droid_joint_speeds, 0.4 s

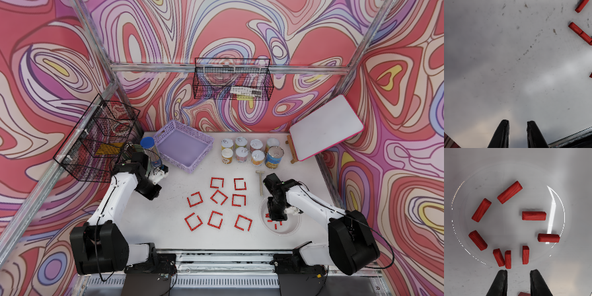R joints 23 81 46 -58 -2 112, 183 -221 51, -6 1 -100, -100 0 6, 19. L joints 5 79 63 -67 4 36, 251 314 132, 13 -6 -99, -51 -86 -1, 19. Camera -101 17 896, 63 0 -78, 0 -100 1

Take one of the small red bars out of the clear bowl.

[0.00, -0.01, -0.01, 0.01, 0.00, 0.00, 0.80, 0.00, 0.00, 0.01, 0.00, 0.00, 0.00, 0.80]
